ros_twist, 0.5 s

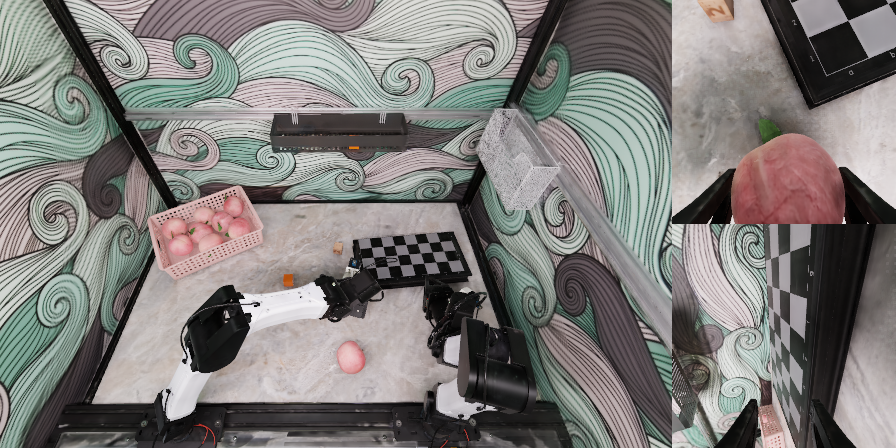R 338 -337 83, 94 9 -32, -32 -3 -95, 36. L 304 -102 63, 53 -12 -84, -28 -96 -3, 71. Camera -124 -68 902, 65 0 -76, 0 -100 0

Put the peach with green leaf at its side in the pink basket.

right_twist: {linear: {x: 0.000, y: 0.000, z: 0.000}, angular: {x: 0.00, y: 0.00, z: 0.00}}
right_gripper: {position: 0.036}
left_twist: {linear: {x: 0.156, y: 0.256, z: 0.035}, angular: {x: -0.01, y: -0.02, z: 0.00}}
left_gripper: {position: 0.065}
